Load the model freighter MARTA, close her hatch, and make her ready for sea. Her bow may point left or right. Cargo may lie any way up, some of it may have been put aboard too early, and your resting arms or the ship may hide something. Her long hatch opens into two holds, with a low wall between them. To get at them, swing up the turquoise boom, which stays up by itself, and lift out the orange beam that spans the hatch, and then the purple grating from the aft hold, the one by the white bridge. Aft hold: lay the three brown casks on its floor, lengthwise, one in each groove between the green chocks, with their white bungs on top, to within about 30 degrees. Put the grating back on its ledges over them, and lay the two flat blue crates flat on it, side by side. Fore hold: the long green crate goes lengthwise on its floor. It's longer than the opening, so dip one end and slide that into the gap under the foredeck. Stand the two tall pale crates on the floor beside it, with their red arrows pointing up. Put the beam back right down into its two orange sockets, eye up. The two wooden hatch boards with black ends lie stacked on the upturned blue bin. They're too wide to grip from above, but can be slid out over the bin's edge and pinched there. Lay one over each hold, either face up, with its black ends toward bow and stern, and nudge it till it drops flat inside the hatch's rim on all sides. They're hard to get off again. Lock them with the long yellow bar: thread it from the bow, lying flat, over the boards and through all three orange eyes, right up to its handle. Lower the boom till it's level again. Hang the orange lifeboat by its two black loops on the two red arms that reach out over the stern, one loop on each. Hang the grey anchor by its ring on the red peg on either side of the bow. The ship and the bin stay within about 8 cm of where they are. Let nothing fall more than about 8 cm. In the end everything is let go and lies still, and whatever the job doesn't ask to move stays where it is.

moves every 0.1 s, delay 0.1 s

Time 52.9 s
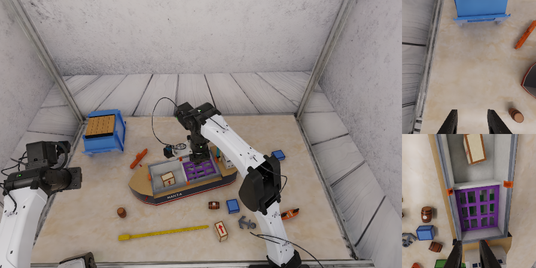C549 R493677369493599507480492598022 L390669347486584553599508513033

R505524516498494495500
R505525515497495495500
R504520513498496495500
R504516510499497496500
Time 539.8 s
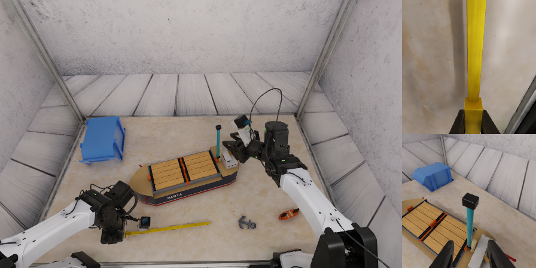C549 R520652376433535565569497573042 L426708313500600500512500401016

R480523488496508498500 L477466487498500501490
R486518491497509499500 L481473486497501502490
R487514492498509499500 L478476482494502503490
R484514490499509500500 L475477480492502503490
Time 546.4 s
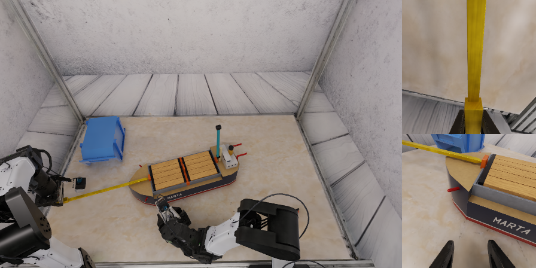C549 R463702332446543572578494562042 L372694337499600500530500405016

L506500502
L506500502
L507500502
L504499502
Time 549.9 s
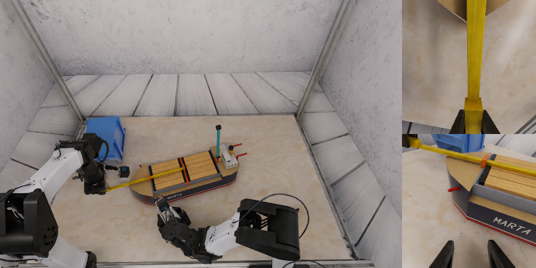C549 R463702332446543572578494562042 L407694348499600501531501405016

L507500505
L507500504499501499490
L505500504
L505500504
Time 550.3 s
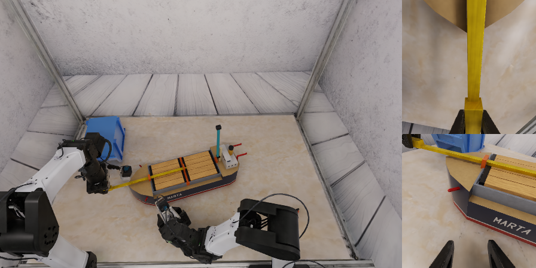C549 R463702332446543572578494562042 L408694349499600501531502405016

L504500503
L503500503
L503501503
L503500503
L503500503
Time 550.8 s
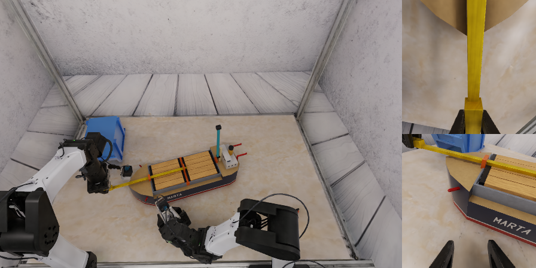C549 R463702332446543572578494562042 L409694349499600501530501405016

L501500502
hold
hold
hold
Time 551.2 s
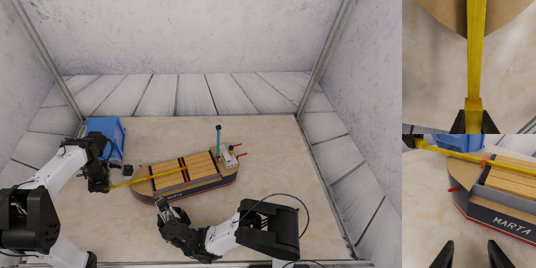C549 R463702332446543572578494562042 L409694349499600500530500405016

hold
L503500501
L507500502500499500490
L512500504
L517500505
L521500506
L524500506
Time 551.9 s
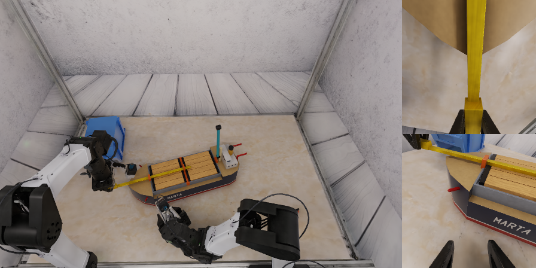C549 R463702332446543572578494562042 L414694351499600500529500404016

L526500506
L526500506500497500490
L526500506499497500490
L526500506499497500490
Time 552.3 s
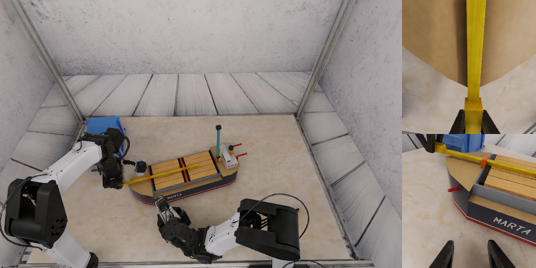C549 R463702332446543572578494562042 L422694354499600500529501404016

L526500506499497500490
L526500505500497500490
L525500505500497500490
L523500505500497500490
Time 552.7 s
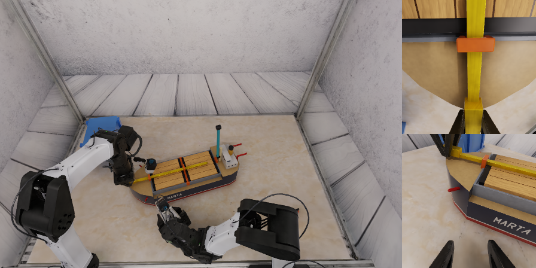C549 R463702332446543572578494562042 L431694356499600500529500404016

L518500504
L515500503
L512500503
L511500503
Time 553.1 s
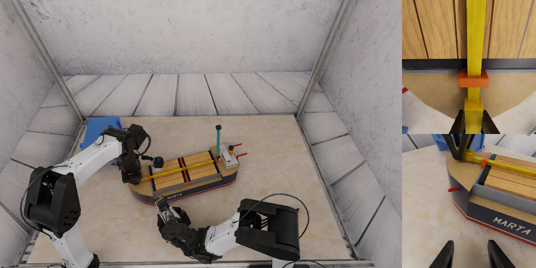C549 R463702332446543572578494562042 L436694358499600500529500404016

L511500503
L509500502
L508500502
L508500502
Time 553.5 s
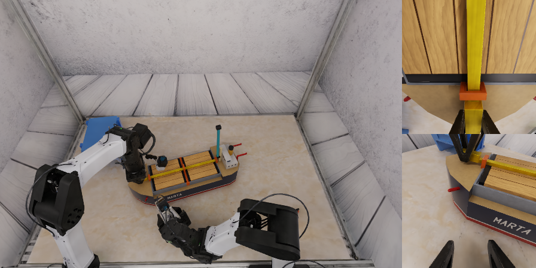C549 R463702332446543572578494562042 L439694359500600500529500404016

L507500502
L506500502
L504500501
L504500501
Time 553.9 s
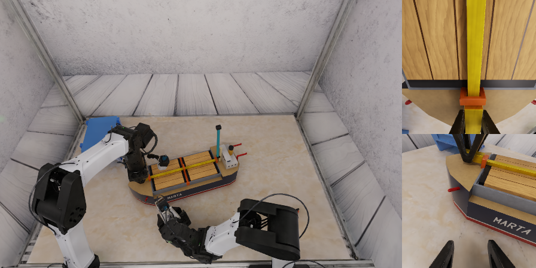C549 R463702332446543572578494562042 L440694359499600499530499405016

L504500501
L504500502
L504500502
L504500502
L504500502
L504500502
L504500502
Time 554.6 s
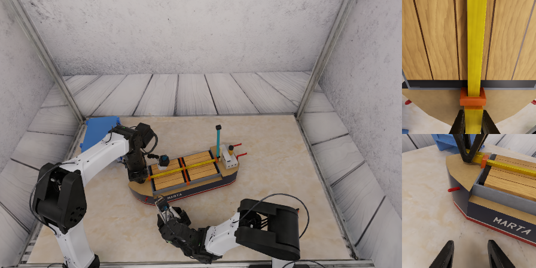C549 R463702332446543572578494562042 L440694359498600499530500405016

L504500501
L503500501
L503500501
L503500500
L503500500
L503500500
L503500500
L503500500
L503500500
L503500500
L503500500
L503500500500500498521
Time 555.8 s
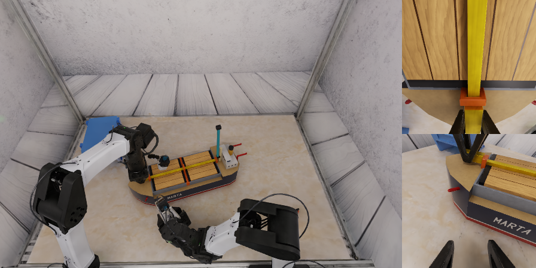C549 R463702332446543572578494562042 L440694359498600499530500405016

L503500500500500498521
L502500500500501499517
L493501500
L489502500
